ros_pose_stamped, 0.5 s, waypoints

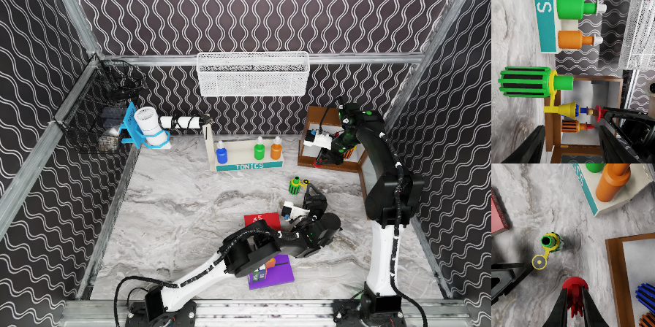R 469 -212 163, 13 42 -90, 95 -30 0, 15. L 380 -173 92, 100 10 -2, 2 2 100, 58. Camera -122 51 888, 62 1 -78, 0 -100 -1
right_pose: {position: {x: 0.4686, y: -0.2123, z: 0.1629}, orientation: {x: -0.784, y: -0.577, z: -0.184, w: 0.134}}
right_gripper: {position: 0.0148}
left_pose: {position: {x: 0.3801, y: -0.1728, z: 0.0921}, orientation: {x: 0.475, y: 0.532, z: 0.515, w: 0.475}}
left_gripper: {position: 0.0582}

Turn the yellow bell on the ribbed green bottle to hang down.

right_pose: {position: {x: 0.4686, y: -0.2123, z: 0.1627}, orientation: {x: -0.784, y: -0.577, z: -0.184, w: 0.134}}
right_gripper: {position: 0.0000}
left_pose: {position: {x: 0.4036, y: -0.1719, z: 0.0749}, orientation: {x: 0.482, y: 0.527, z: 0.520, w: 0.469}}
left_gripper: {position: 0.0585}
